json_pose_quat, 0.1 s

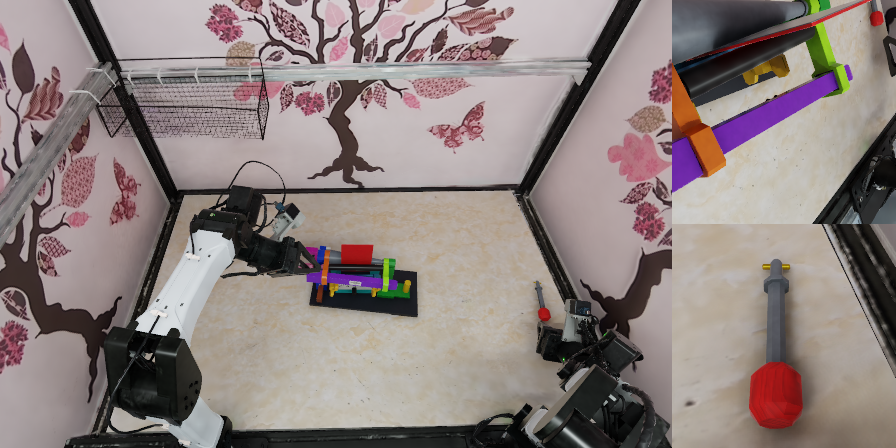R 235 -464 49, 81 -20 -55, -21 -98 3, 62. L 304 112 233, 5 -77 -64, -35 -61 71, 33. Camera -126 64 894, 64 -1 -77, -3 -100 0
{"right": {"position": [0.235, -0.464, 0.049], "rotation": [0.065, 0.877, -0.087, 0.469], "gripper": 0.062}, "left": {"position": [0.304, 0.112, 0.233], "rotation": [0.415, 0.892, -0.147, 0.099], "gripper": 0.033}}

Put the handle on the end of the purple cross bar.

{"right": {"position": [0.238, -0.463, 0.047], "rotation": [0.055, 0.875, -0.089, 0.472]}, "left": {"rotation": [0.415, 0.892, -0.148, 0.098]}}
